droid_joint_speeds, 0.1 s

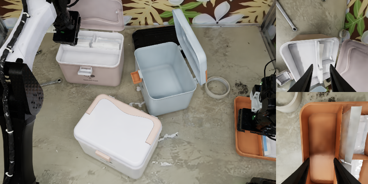R joints -13 74 36 -38 0 0, 235 -352 45, 24 -6 -97, -21 -98 1, 60. L joints -11 131 134 -71 -1 -94, 515 210 174, 35 -4 -93, 93 -12 36, 42. Camera -98 16 789, 54 -2 -84, -3 -100 0

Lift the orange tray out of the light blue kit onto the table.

[-0.01, 0.05, -0.05, 0.10, 0.00, -0.01, 0.00, 0.00, 0.00, 0.00, 0.00, 0.00, 0.00, 0.56]
